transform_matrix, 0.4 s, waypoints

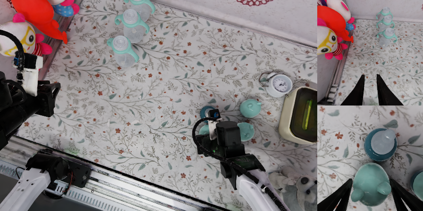R 274 -157 21, 35 19 -92, 48 -88 0, 82. L 236 333 237, 71 6 -71, 8 -100 0, 27. Camera 156 7 762, 22 6 -97, 31 -95 1
right matrix: 0.807 0.479 0.347 0.274 0.438 -0.878 0.192 -0.157 0.397 -0.003 -0.918 0.021; gripper: 0.082
left matrix: 0.705 0.078 0.705 0.236 0.054 -0.997 0.057 0.333 0.708 -0.002 -0.707 0.237; gripper: 0.027

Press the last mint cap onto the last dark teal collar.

right matrix: 0.809 0.471 0.350 0.280 0.433 -0.882 0.187 -0.153 0.397 0.000 -0.918 0.025; gripper: 0.083
left gripper: 0.028
